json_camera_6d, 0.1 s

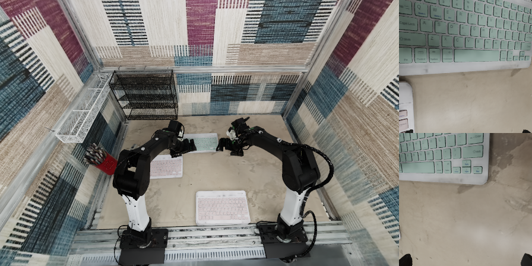R 141 102 933, -45 43 78, 89 28 36, 93. L -66 103 939, 43 37 83, 89 -33 -31, 93. Camera 884, 0 -63 -78
{"right": {"position": [0.141, 0.102, 0.933], "rotation": [0.063, -0.858, 0.510, 0.892, 0.277, 0.357], "gripper": 0.093}, "left": {"position": [-0.066, 0.103, 0.939], "rotation": [-0.156, -0.869, 0.469, 0.891, -0.329, -0.313], "gripper": 0.093}}

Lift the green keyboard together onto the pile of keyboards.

{"right": {"position": [0.122, 0.054, 0.988], "rotation": [0.064, -0.875, 0.479, 0.885, 0.272, 0.378], "gripper": 0.093}, "left": {"position": [-0.087, 0.064, 0.990], "rotation": [-0.113, -0.854, 0.508, 0.901, -0.303, -0.311], "gripper": 0.093}}
